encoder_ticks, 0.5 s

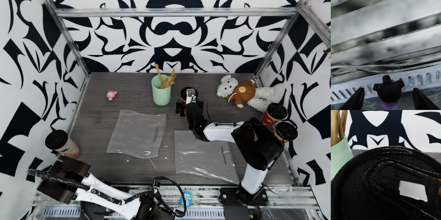R joints 38 108 52 34 31 11, 442 -72 117, 94 8 -32, 9 -100 0, 88. L joints -109 83 42 -48 1 -92, -69 109 18, -1 1 -100, -28 -96 -1, 61. Camera -87 41 854, 54 0 -84, 1 -100 0
2477,3274,2643,2430,2399,2177,88,813,2993,2524,1497,2057,1001,61

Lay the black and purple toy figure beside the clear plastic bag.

2477,3274,2640,2426,2398,2176,89,813,2993,2524,1501,2057,1001,60
